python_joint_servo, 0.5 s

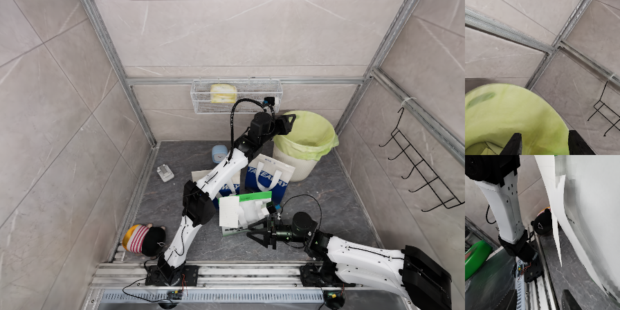R joints 55 56 13 34 -29 31, 115 0 184, 10 99 -13, 80 -16 -57, 39. L joints -42 131 138 -5 6 -33, 486 -159 410, 66 -75 2, -63 -55 54, 41. Camera -122 62 887, 65 1 -76, 0 -100 -1
right.servo_j([0.957, 0.982, 0.233, 0.599, -0.509, 0.540])
right.gripper.move(0.039)
left.servo_j([-0.732, 2.293, 2.403, -0.094, 0.111, -0.582])
left.gripper.move(0.041)

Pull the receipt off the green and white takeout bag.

right.servo_j([0.956, 1.000, 0.227, 0.616, -0.493, 0.518])
right.gripper.move(0.042)
left.servo_j([-0.732, 2.293, 2.402, -0.092, 0.111, -0.582])
left.gripper.move(0.042)
